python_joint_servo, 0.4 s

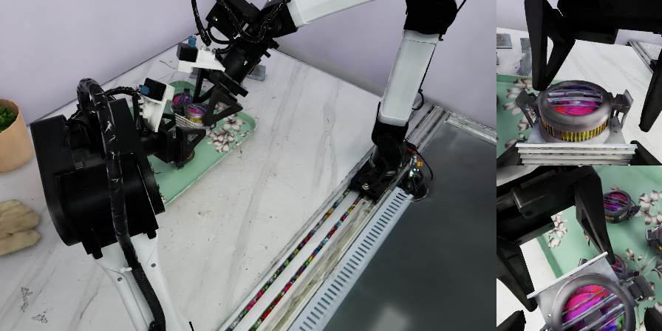R joints 20 92 64 -28 -35 -24, 329 -70 148, 23 69 -68, 85 -48 -20, 90. L joints -25 113 62 14 63 25, 335 -24 126, -6 -97 -25, -99 3 14, 75. Camera -127 331 648, 43 -51 -75, -76 -65 1
right.servo_j([0.347, 1.599, 1.118, -0.488, -0.607, -0.411])
right.gripper.move(0.090)
left.servo_j([-0.440, 1.969, 1.079, 0.246, 1.100, 0.442])
left.gripper.move(0.075)

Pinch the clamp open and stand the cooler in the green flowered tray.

right.servo_j([0.350, 1.604, 1.116, -0.486, -0.600, -0.413])
right.gripper.move(0.085)
left.gripper.move(0.034)
